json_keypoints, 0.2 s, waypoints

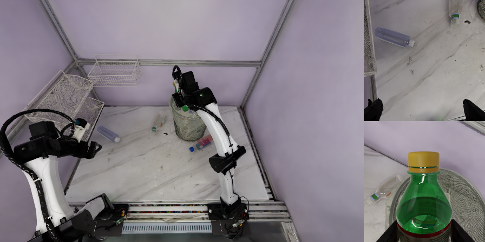R 455 -70 378, 78 17 -61, 39 -89 25, 58. L 215 344 294, 57 -14 -81, -24 -97 0, 92. Camera -122 -56 880, 63 -2 -77, -1 -100 2
{"right": {"points": [362.2, -90.9, 450.5, 440.0, -35.7, 368.0, 470.4, -104.4, 387.2]}, "left": {"points": [146.6, 361.2, 390.5, 202.1, 289.5, 293.8, 228.8, 398.7, 293.5]}}

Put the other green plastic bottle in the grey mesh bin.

{"right": {"points": [387.4, -138.3, 447.7, 483.0, -104.6, 374.2, 486.5, -176.0, 381.1]}, "left": {"points": [147.2, 361.1, 391.3, 202.2, 289.5, 294.3, 229.2, 398.9, 294.2]}}
